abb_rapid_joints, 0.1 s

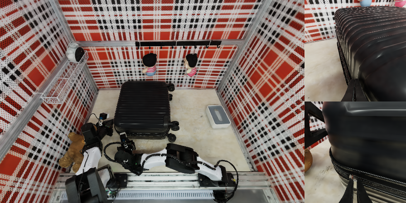R joints 82 140 90 28 64 19, 229 233 103, 95 27 -17, 28 -96 0, 8. L joints 23 58 17 18 43 16, 310 310 165, 88 -37 -30, -38 -92 1, 0. Camera -121 55 878, 64 0 -77, -1 -100 -1
T_ROB_R: MoveAbsJ [82.5,139.7,90.0,28.0,63.8,18.8], vmax, fine, tool0;
T_ROB_R: g_MoveTo 7.9;
T_ROB_L: MoveAbsJ [23.4,58.0,17.0,17.7,43.5,16.3], vmax, fine, tool0;
T_ROB_L: g_MoveTo 0.0;

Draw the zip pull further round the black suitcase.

T_ROB_R: MoveAbsJ [82.7,138.2,88.3,25.4,64.1,21.3], vmax, fine, tool0;
T_ROB_R: g_MoveTo 0.0;
T_ROB_L: MoveAbsJ [21.4,56.4,15.2,17.8,48.6,15.5], vmax, fine, tool0;
